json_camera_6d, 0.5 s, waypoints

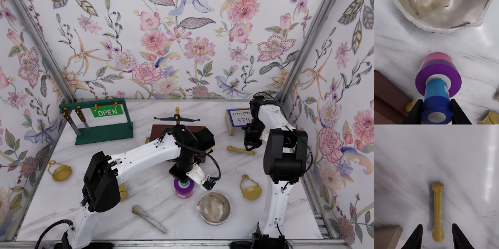R 271 92 973, -4 63 78, -21 75 -62, 38. L -5 197 818, 1 64 77, -60 62 -50, 35. Camera 865, 0 -64 -77
{"right": {"position": [0.271, 0.092, 0.973], "rotation": [0.977, 0.184, -0.104, -0.208, 0.754, -0.623], "gripper": 0.038}, "left": {"position": [-0.005, 0.197, 0.818], "rotation": [0.797, 0.458, -0.393, -0.604, 0.617, -0.505], "gripper": 0.035}}

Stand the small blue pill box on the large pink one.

{"right": {"position": [0.271, 0.092, 0.973], "rotation": [0.977, 0.184, -0.104, -0.208, 0.754, -0.623], "gripper": 0.036}, "left": {"position": [-0.007, 0.201, 0.822], "rotation": [0.797, 0.454, -0.397, -0.604, 0.611, -0.512], "gripper": 0.055}}
